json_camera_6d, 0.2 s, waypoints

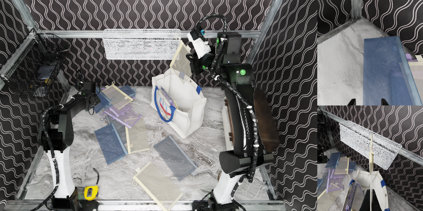R 117 -188 679, -50 -41 77, 81 -55 23, 2. L -407 -17 1066, -33 3 94, 75 -60 29, 40. Camera 885, 0 -63 -78
{"right": {"position": [0.117, -0.188, 0.679], "rotation": [-0.326, -0.729, -0.602, 0.805, -0.548, 0.227], "gripper": 0.002}, "left": {"position": [-0.407, -0.017, 1.066], "rotation": [-0.573, -0.801, -0.172, 0.750, -0.597, 0.285], "gripper": 0.040}}

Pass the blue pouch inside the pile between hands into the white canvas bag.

{"right": {"position": [0.117, -0.188, 0.679], "rotation": [-0.326, -0.728, -0.603, 0.805, -0.548, 0.226], "gripper": 0.000}, "left": {"position": [-0.413, -0.011, 1.068], "rotation": [-0.576, -0.801, -0.162, 0.740, -0.595, 0.314], "gripper": 0.040}}
